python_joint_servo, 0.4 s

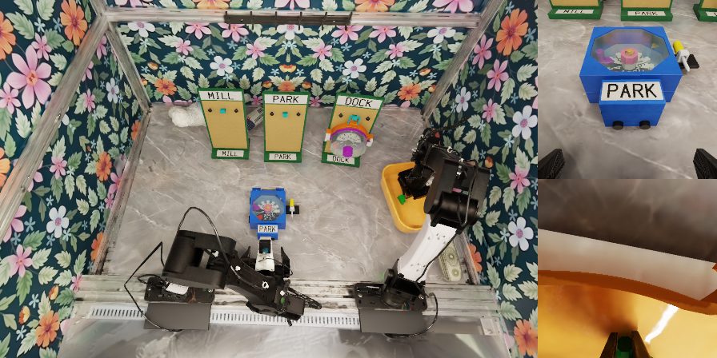R joints -17 113 73 -48 3 52, 338 -420 20, 0 -6 -100, -94 -35 2, 11. L joints -100 107 47 -50 -64 -112, 111 57 65, 91 0 -41, 0 -100 -1, 92. Camera -187 37 990, 51 2 -86, 3 -100 0
right.servo_j([-0.299, 1.973, 1.269, -0.839, 0.053, 0.906])
right.gripper.move(0.011)
left.servo_j([-1.749, 1.868, 0.828, -0.871, -1.113, -1.948])
left.gripper.move(0.092)

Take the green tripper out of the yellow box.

right.servo_j([-0.300, 1.952, 1.302, -0.895, 0.052, 0.905])
right.gripper.move(0.004)
